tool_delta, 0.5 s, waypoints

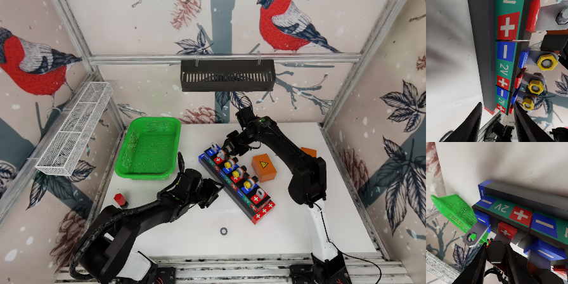R 56 746 570, -58 81 13, 55 50 -67, 26. L 22 788 400, 69 56 45, 44 -82 35, 47. Camera 887, 0 77 64, 100 0 0

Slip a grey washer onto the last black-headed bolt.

R497500502500501500474 L454470490546492519501
